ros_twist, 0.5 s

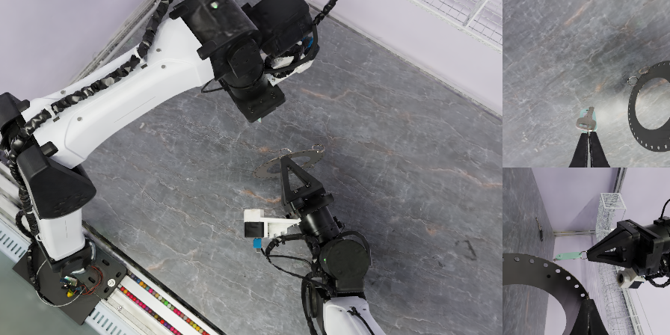R 348 61 160, 48 87 9, -2 -9 100, 2. L 404 162 185, 19 -7 -98, -39 -92 -1, 1. Camera 169 7 769, 22 16 -96, 58 -81 0

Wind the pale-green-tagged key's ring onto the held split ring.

right_twist: {linear: {x: 0.000, y: 0.001, z: 0.000}, angular: {x: 0.00, y: -0.01, z: 0.00}}
right_gripper: {position: 0.000}
left_twist: {linear: {x: -0.033, y: -0.068, z: 0.003}, angular: {x: 0.00, y: 0.02, z: -0.15}}
left_gripper: {position: 0.000}
